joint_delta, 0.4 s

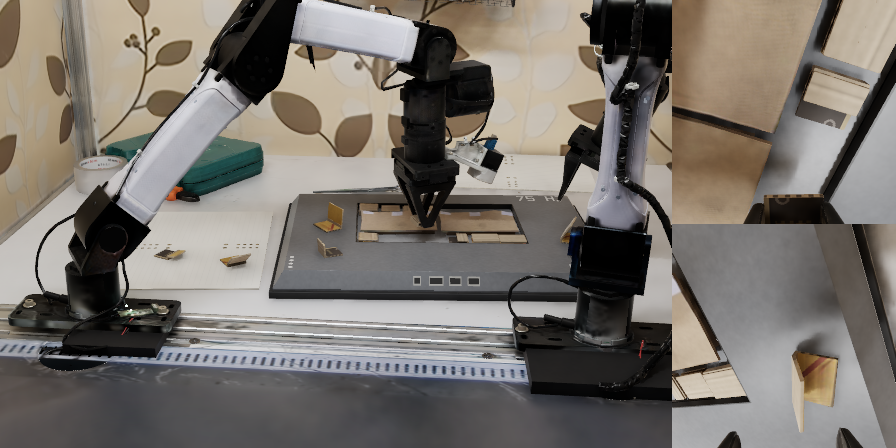R joints -15 85 58 -60 -21 5, 259 -309 96, 12 35 -93, -31 -88 -37, 43. L joints -59 135 122 -75 -1 9, 254 -92 67, 4 -2 -100, -92 -38 -3, 26. Camera -973 -93 534, 93 10 -37, 10 -99 0

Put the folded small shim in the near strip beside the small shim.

R501500500500500500501 L498505509527524678498
